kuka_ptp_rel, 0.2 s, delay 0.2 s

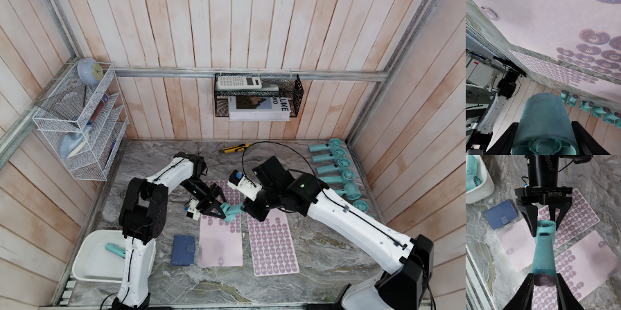R joints 44 89 84 -52 -8 -14, 270 -18 227, 29 47 -83, 86 -51 0, 28. L joints -19 128 99 -79 56 -100, 311 51 109, -42 -73 -54, 88 -20 -42, 54. Camera -93 48 896, 64 -3 -76, -2 -100 3

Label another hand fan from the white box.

R: PTP_REL {A1 0.34, A2 0.56, A3 -0.20, A4 0.35, A5 0.22, A6 -0.20}
R: GRIP(25.0)
L: PTP_REL {A1 0.00, A2 0.00, A3 0.00, A4 0.00, A5 -0.09, A6 0.00}
L: GRIP(12.1)
